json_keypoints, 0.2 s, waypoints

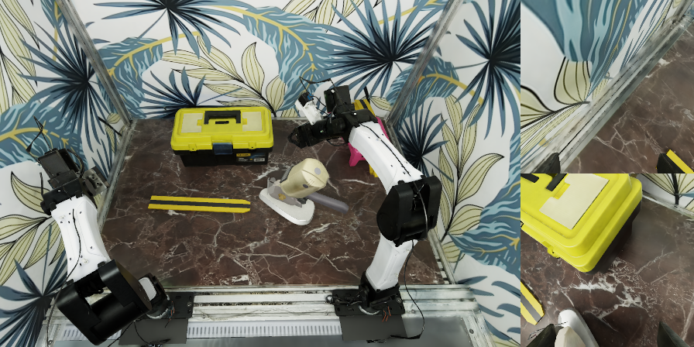R 458 -121 224, 46 52 -72, 59 -79 -19, 76. L 275 505 213, 53 45 -72, 65 -76 1, 71. Camera -140 24 891, 56 -2 -83, -2 -100 1
{"right": {"points": [402.7, -182.7, 310.1, 429.6, -82.8, 232.6, 486.1, -158.2, 214.4]}, "left": {"points": [212.0, 451.1, 300.1, 305.0, 470.3, 213.8, 245.8, 539.3, 213.2]}}

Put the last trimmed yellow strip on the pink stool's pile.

{"right": {"points": [397.4, -115.7, 331.3, 413.9, -8.4, 260.9, 484.6, -72.4, 246.1]}, "left": {"points": [213.2, 451.2, 299.9, 305.8, 471.2, 213.5, 247.0, 539.7, 213.5]}}
